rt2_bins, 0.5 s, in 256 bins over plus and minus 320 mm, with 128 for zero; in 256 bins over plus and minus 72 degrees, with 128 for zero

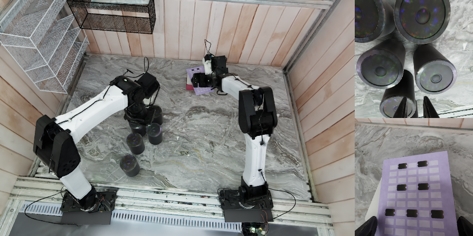R 556 -164 62, 61 33 -72, 23 -94 -24, 93. L 271 93 139, 6 -6 -100, -25 -97 5, 19. Camera -120 -24 871, 49 -2 -87, -2 -100 1

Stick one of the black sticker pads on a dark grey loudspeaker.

0 128 127 130 132 129 128 0 128 128 128 128 128 128 204
